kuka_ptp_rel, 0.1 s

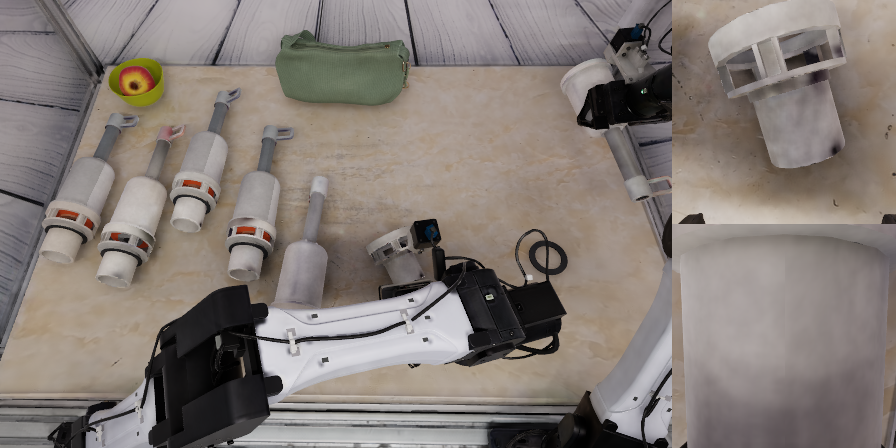R joints -18 131 122 -59 -11 -25, 518 -446 123, 41 6 -91, 14 -99 0, 70. L joints -74 132 113 -70 -33 -84, 212 -106 84, 54 13 -83, 17 -98 -4, 78. Camera 5 1 695, 47 2 -88, 1 -100 -1

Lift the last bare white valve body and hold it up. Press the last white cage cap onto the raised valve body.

R: GRIP(54.2)
L: PTP_REL {A1 -0.32, A2 0.16, A3 -0.83, A4 -0.03, A5 -0.29, A6 -1.49}
L: GRIP(78.9)
